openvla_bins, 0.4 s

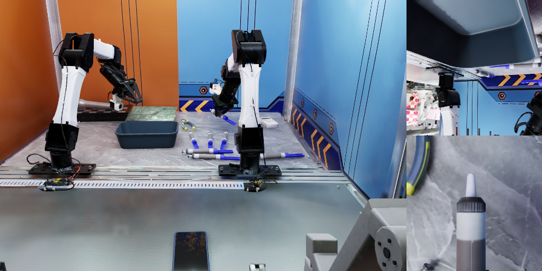R 70 -97 1445, -27 64 72, 87 -17 47, 18. L -266 -143 1333, 70 70 -10, 41 -29 86, 24. Camera 491, 0 -94 -34

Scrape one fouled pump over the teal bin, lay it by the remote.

163 123 157 120 155 134 0 128 128 128 128 128 128 0
